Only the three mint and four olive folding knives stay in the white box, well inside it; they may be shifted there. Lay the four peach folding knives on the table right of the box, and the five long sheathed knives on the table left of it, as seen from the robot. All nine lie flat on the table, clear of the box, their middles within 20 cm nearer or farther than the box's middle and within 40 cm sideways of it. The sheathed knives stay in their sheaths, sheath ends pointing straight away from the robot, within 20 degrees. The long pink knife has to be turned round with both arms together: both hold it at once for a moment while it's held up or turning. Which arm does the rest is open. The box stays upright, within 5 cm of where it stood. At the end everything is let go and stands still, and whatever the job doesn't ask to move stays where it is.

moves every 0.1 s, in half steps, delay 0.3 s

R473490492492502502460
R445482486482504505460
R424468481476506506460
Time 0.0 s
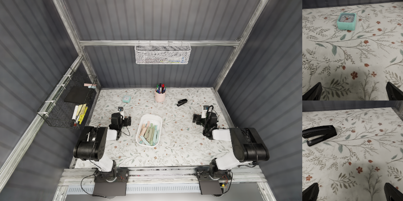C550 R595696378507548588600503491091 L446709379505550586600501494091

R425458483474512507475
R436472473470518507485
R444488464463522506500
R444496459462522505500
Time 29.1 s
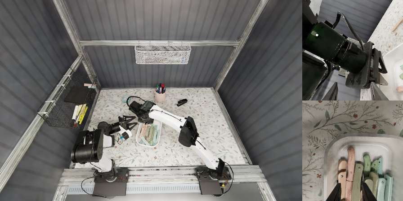C550 R494691366506593536598501481028 L478669353595494532516593467046

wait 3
R503524514
R506550528
R506552528
R499548537
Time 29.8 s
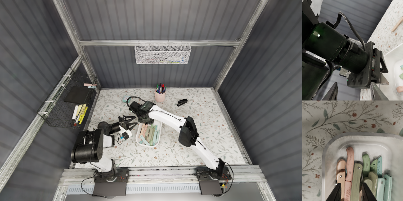C550 R494692366506593535598500481028 L478669353595494532516593467045

R493546538504498507500
R491550530501496506500
R492546523
R492538518
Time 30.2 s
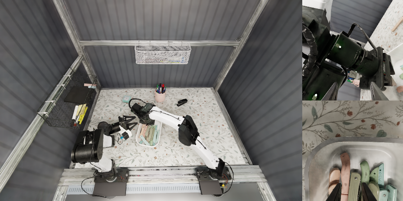C550 R496700369508593535598499480028 L478669353595494532517593467045

R491528516500496504500
R491524514
R493522513
R496516509
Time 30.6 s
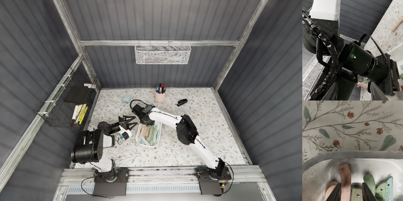C550 R496707371508593535598499480028 L478669353595494532517593467045

R496516509
R496516509
R494520510
R497520511
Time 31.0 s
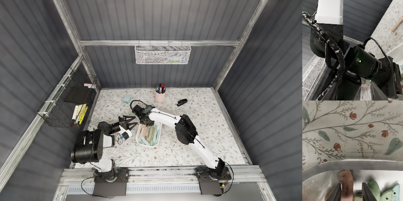C550 R496710373507593536598500480028 L478669353595494532517593468045

R496512509
R495504507
R495498507
R495496507
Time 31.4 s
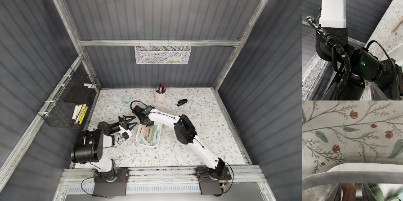C550 R496713373507593536598500480028 L478669353595494532517593468045

R495496507
R495496507
R494496506
R494496506
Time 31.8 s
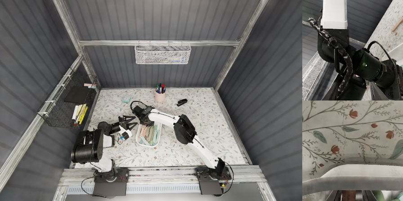C550 R496713374508593536598500480028 L478669353595494532517593468045

R495496503
R496498500
hold
hold
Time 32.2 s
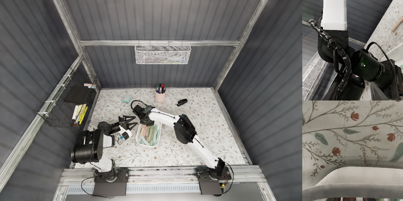C550 R496713374506593535598500481028 L478669353595494532517593468045

R499498498501500502472
R499498498500500500472
R499500498500500500482
R501500497500500500482
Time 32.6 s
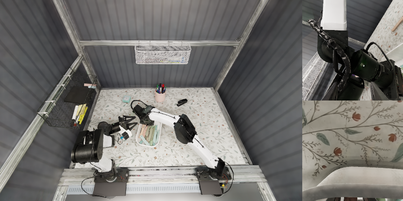C550 R495713375506593535598501481023 L478669353595494532517593468045

R499500498500500500482
R496484502
R493466504
R495438498
R499420489
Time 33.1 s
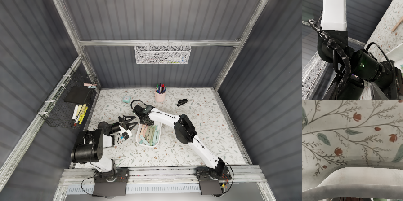C550 R495713375506593535598501482018 L478669353595494532517593468045

R508428482
R516426466
R514414454497502499490
R510406451
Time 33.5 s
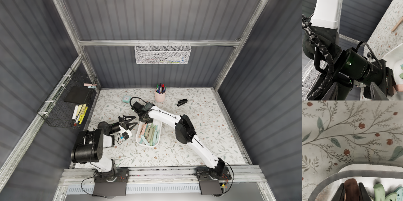C550 R494705376504593536598503482018 L478669353595494532517593468045

R508398464498498522490
R511402478493496538490
R516412492488494550490
R510418510488492558490
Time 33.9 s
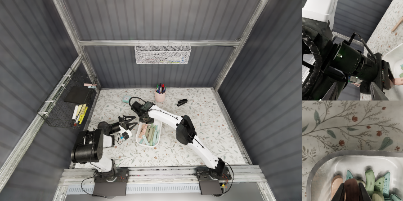C550 R495700371507594533598499483018 L478669353595494532517593468045

R503428519489490560490
R499432514490486562490
R491430509490482562490
R491426505491480564490
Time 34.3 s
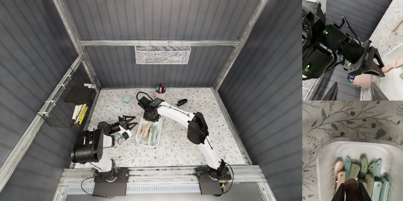C550 R501691369489596525597516482018 L478669353595494532517593468045

R493422508492480566490
R497424506490482566490
R495428503490480566490
R490432498492480566490
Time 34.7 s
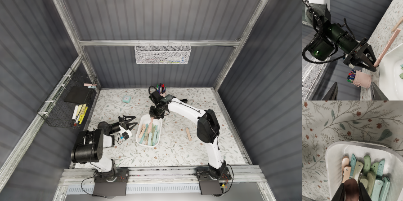C550 R505688372464592516591538482018 L478669353595494532517593468045

R488436495492480566490
R487434493493480567490
R489430497494480569490 L527502508
R492426498496480568490 L553504519
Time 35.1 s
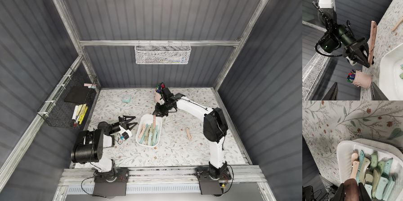C550 R509686374441581506578559480018 L478669353595494532517593468045

R495422498496480570490 L576506528
R495424496494480569490 L581508534
R499428494491480568490 L578514540496494502500
R502434495491480568490 L577516543496494502500
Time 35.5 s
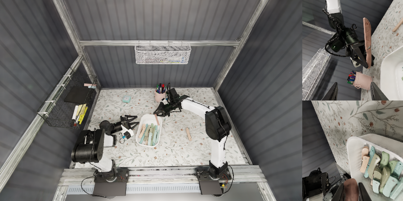C550 R510686376422562498561576477018 L483669354595494531516593468045

R504442495490480566490 L577514543496494502500
R509452495487480566490 L576514541498494501500
R504460495492484549490 L551508527498494501500
R502462492499486532490 L546504523500494500500
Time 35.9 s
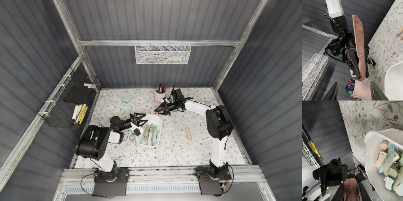C550 R511681377408537491538589475018 L497670359595494529516593468045

R498456492506488520490 L544500519
R500462491508490514490 L550498521
R501472493506492511490 L548500513
R501476493505492509490 L538500512
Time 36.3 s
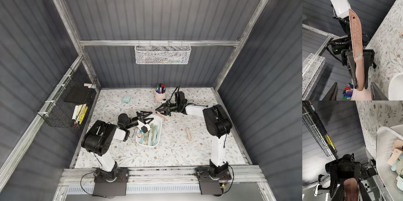C550 R511681377402517486521593469018 L505671363595495531516593467045

R502482492503494505490 L530502509
R502490495 L522502504
R501492497 L522502502
R502494499 L522502499
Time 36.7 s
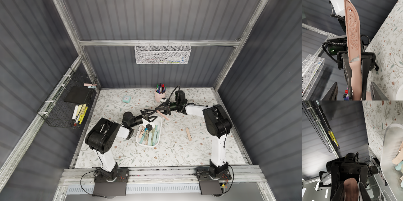C550 R511678377402513484518594471018 L512671366594495532516593468045

R501494502 L525500500
R501494502 L526500502
R501494502 L525500500
R501496502 L520500499
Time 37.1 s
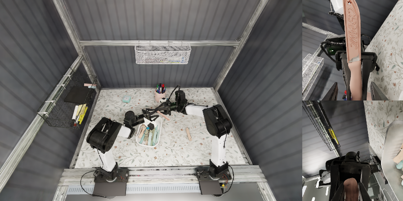C550 R511677376402512482517594472018 L514671368594495533517593467045

R501496502 L513502495
R501494502 L511502494501504502460
R501494502 L510500493501504502460
R501494502 L510500493501504502476
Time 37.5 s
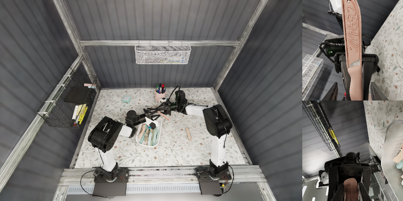C550 R511677376402512482517594471018 L516671369594495533517593467045

L508496494502502499483
L506496494502502499483
R498496501 L506496494502502499483
R496498502 L504496495
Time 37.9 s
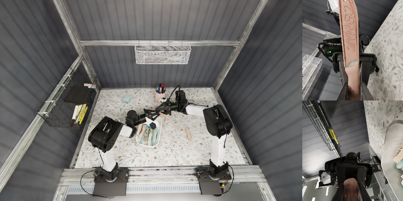C550 R511677376402512482517594471018 L516672369594496533516593467018

R496498502 L504496495
R496498502 L504496495
R496498502 L503496496
R497498504 L503496496
R499498503 L503496496
R499498503 L503498496
R499498503 L503498496
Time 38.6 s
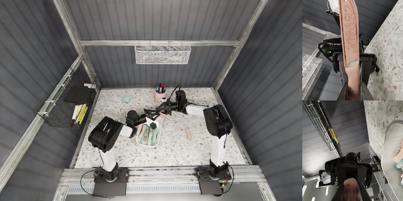C550 R512677376402512482517594472018 L517672369594496534516593467018

R499498503 L503498496
R499498503 L501498497
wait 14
L503502496
R500502500500500500523 L501502497
R501504502500500500523 L501502497
R500504500500500500519
R502502495 L491502514498492501490
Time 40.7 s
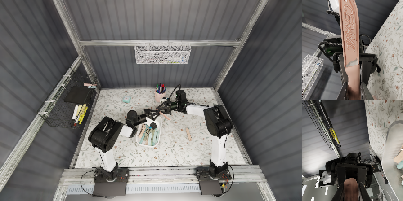C550 R512676377402512483517595472019 L517671369594495534517593468018

R501502493 L486502521498488501490
R501502493 L486502521498490501490
R526500498 L467504511498490501490
R549498503 L448504500498492501490
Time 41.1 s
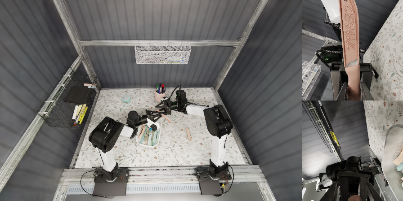C550 R512676378402513485517595472039 L519671365596495527514593467018

R569494506 L432506491486484499490
R583490510 L428496480478476496490
R560492498 L429484477471472493490
R531500481495492503500 L427488482465466494490
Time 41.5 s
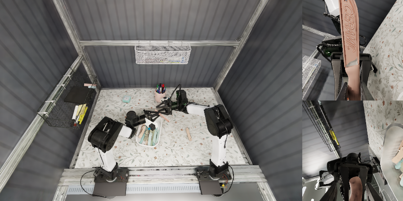C550 R515676378402513484517595472039 L514674367595497532515593465018

R510512472490492503500 L423502491458464493490
R501510472490492503500 L421516492452462494490
R490514473494498494489 L421524492447462494490
R483520468498502483489 L422528490445462495490
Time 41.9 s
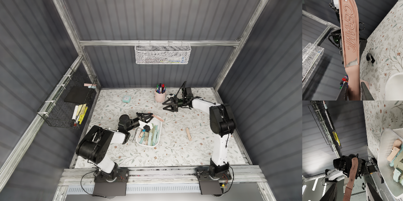C550 R524674382402514487517595475039 L503671363590499544522589459018

R475526466499506473494 L421532488445462495490
R475528470503510467500 L422540485444462496490
R478534476504514464500 L421548483441462495490
R482542478502516461500 L422550481441462495490
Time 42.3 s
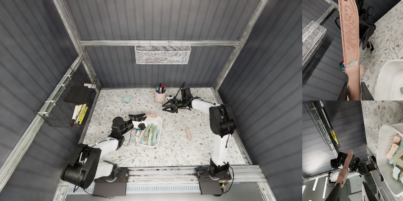C550 R522675379403517485520595474029 L490669361580505560533580449018

R481546481502518461500 L421550479440462494490
R482548483501518459500 L422544478442462493490
R483548482501520459500 L423534480444462493490
R484546483499520460500 L425522479447464494490
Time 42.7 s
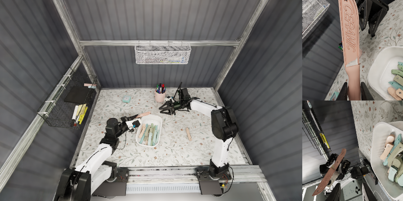C550 R518675375406531490533592478029 L477672359567518572545567441018

R487546484499522460500 L424520477449464493490
R488544486501522459500 L425520474451464492490
R490546485500522457500 L428522471451464492490
R490546485500524457500 L429518470452464491490
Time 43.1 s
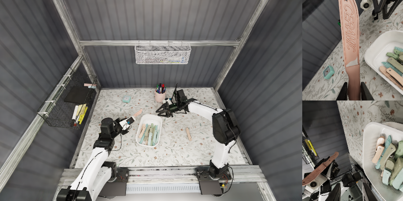C550 R513678371412547497547586480029 L465676356553534578558552437018

R491544487501524459500 L431516469452464491490
R491536491503524460500 L433516468454466490490
R490530494506524460500 L438520469454466490490
R490524498506524460500 L443526469452466491490
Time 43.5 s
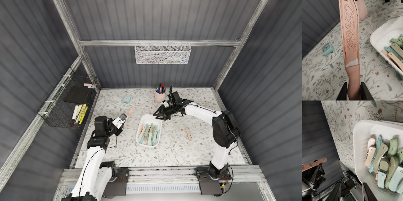C550 R509682367422562503560577479029 L452678353538550578572537441018

R490522498509524461500 L452528469455466492490
R492528498506524460500 L453526471458464493490
R495538496505526459500 L454534470458462493490
R495544496504526457500 L454536473458462493490
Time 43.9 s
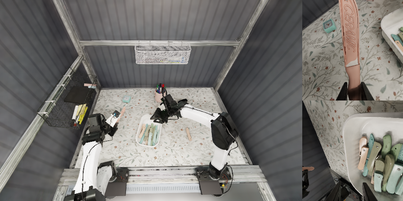C550 R505685363434574509571566477029 L441681349527566571583522448018

R495554496503526455500 L459542474459462495490
R497560495502526453500 L463548477459460495490
R495562491502526453500 L473552478461460496490
R493560488504526452500 L476556481461458496490
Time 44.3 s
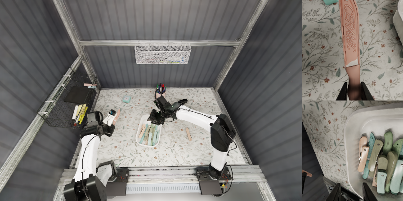C550 R500683359446582517579557477029 L434687345517580558591510460018

R492558484505526454500 L480556484462458497490
R493558483507528453500 L483556484462460497490
R508552494504524461500 L486564487465462498490
R521544505503520471500 L487570489468464499490
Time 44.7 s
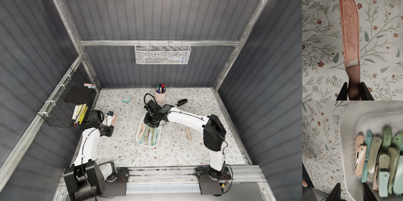C550 R494686355461589522586544473029 L430697341509590542597501477018

R531538511502518478500 L492576493477470499490
R529532516502516483500 L495582496484478500490
R525530516501512486500 L500562496491486500490
R519530515501510488500 L503550496496492502490
